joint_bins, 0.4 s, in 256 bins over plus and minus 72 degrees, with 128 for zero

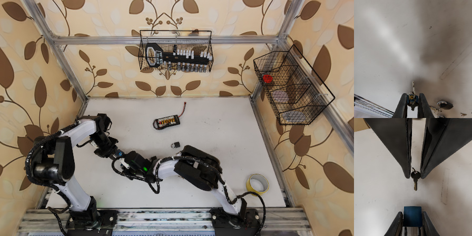R joints 66 125 70 19 5 2, 234 201 44, 40 71 -57, 88 -48 1, 24. L joints -4 100 66 -64 12 -64, 269 256 65, -14 -19 -97, 88 -48 -3, 12. Camera -156 -61 892, 63 0 -78, -1 -100 -1

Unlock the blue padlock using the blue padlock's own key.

129 128 128 128 129 128 0 128 128 128 128 128 128 0
